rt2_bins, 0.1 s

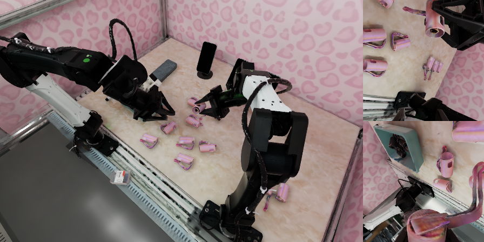R 260 -36 171, -24 76 -60, -31 -64 -70, 31. L 124 10 245, 41 -62 -67, 37 -55 74, 28. Camera -169 -224 733, 49 31 -81, 53 -84 0

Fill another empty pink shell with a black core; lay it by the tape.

0 132 117 127 124 124 127 255 129 136 126 134 129 129 172
